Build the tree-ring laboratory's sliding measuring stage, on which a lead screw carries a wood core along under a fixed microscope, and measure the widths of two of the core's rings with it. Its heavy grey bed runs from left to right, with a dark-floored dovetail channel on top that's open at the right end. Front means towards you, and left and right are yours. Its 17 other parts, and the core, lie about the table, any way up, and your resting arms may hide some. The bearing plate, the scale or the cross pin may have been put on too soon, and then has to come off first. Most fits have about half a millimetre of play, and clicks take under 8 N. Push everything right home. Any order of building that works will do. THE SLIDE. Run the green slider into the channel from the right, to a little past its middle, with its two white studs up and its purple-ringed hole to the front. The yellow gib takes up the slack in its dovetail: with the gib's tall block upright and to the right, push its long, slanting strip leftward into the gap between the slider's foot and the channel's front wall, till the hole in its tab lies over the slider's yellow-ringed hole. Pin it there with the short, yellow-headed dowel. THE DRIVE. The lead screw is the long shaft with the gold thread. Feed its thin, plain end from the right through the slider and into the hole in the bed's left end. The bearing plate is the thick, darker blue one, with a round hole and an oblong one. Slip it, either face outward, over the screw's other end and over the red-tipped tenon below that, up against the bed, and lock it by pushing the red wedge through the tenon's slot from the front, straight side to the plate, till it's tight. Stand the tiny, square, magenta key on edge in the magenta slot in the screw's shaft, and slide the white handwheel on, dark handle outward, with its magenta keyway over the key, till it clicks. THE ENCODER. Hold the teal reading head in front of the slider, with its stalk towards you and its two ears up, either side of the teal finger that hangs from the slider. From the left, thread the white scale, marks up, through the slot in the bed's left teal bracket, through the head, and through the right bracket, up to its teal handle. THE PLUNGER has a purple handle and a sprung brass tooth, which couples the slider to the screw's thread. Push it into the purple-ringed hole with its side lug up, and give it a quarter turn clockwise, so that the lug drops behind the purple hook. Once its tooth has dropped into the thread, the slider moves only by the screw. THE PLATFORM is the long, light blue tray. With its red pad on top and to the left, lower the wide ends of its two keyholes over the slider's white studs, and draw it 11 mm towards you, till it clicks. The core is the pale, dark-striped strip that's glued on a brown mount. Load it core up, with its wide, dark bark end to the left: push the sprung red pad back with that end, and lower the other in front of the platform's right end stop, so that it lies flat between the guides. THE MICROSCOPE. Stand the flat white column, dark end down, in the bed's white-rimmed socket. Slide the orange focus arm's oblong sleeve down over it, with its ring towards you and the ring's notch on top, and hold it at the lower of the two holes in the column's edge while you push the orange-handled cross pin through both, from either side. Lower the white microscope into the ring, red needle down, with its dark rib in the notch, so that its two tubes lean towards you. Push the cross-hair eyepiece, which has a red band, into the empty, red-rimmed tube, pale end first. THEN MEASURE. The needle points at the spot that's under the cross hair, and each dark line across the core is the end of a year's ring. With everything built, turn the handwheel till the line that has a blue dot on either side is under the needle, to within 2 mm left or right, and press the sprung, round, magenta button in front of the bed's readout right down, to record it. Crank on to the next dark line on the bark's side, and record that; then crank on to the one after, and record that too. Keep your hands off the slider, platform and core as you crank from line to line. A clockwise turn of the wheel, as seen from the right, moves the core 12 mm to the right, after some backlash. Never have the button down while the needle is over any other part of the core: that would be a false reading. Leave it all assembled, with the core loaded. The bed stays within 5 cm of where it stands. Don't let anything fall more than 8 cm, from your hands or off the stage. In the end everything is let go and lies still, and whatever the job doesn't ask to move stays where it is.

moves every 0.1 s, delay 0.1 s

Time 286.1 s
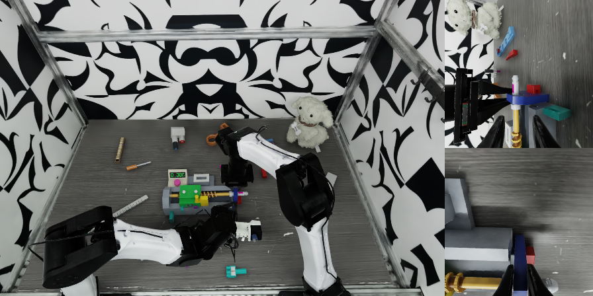C550 R511700370498600499600502504014 L510690348544545578501586449028

R501502504
R502502503
R501502503
R501502503
R501502503
R501502503
R501502503
R501502503
R501502503
R501502503
R498501501501499499490
R494500498501498497490
R491499498501497498490
R488499498
R485498497500499503490
R483497497500499506490
R480497496500499507490
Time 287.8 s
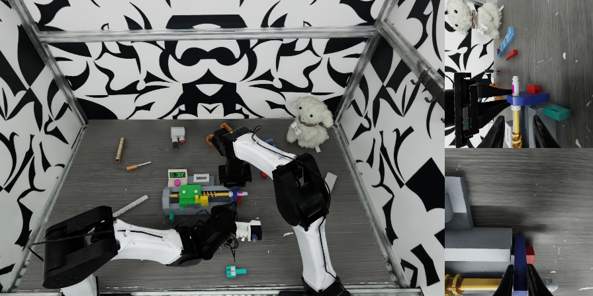C550 R511700370503600500600497506014 L510690348544545578501586449028

R478496496500499508490
R478496496500499509490
R479496497500499509490
R483497498500500508490
R486497499500501507490
R487497499500501507490
R488498499500500506490
R491498499500501505490
R493499500500501504490
R496500500500501503490
R497500500
R496500500
R496500500
R496500500
R496500500
R496500500
R496500500
R496500500
R496500500
R496500500
R496500500
R496500500
R496500500
